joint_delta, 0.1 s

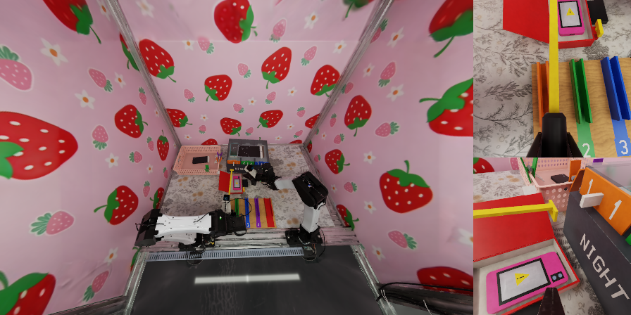R joints 30 113 53 32 -34 -19, 376 13 80, 37 85 -38, 92 -39 3, 0. L joints -84 64 45 -62 -37 -76, 118 131 123, 62 -6 -79, -9 -100 0, 20. Camera -119 87 893, 63 -2 -77, -3 -100 0

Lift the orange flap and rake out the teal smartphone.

R543541539556617579500 L500500500500500500480
